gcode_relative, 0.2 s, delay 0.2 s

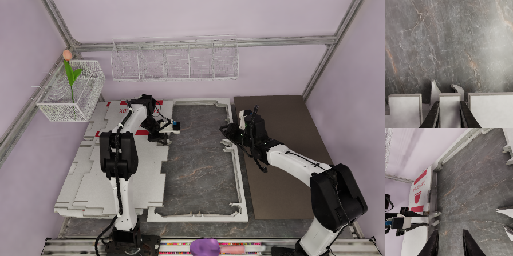R 441 -24 164, 62 63 -47, 5 -63 -77, 31. L 427 247 85, 1 -37 -93, -100 -7 2, 27. Camera -93 46 876, 60 8 -79, 9 -100 -3

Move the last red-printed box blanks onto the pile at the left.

T1 G91 G1 X0.0 Y0.0 Z0.0 A0.0 B0.0 C0.0 S29.6
T2 G91 G1 X-2.9 Y22.8 Z-0.3 A0.5 B0.0 C0.2 S0.0
